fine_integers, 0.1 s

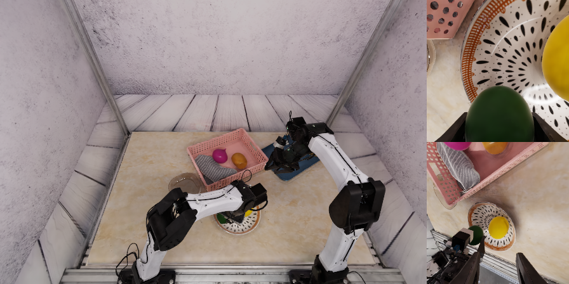R 354 -167 205, 2 47 -88, -7 -88 -47, 40. L 233 19 72, 26 21 -94, -33 -90 -29, 63. Camera -130 72 907, 67 0 -74, 0 -100 0
35425,-16673,20457,-26491,991,17,4023,23318,1861,7245,-28122,5439,-3237,6327

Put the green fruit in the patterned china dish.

35430,-16676,20460,-26491,1018,26,4034,23892,351,5223,-28373,5738,-3913,5604
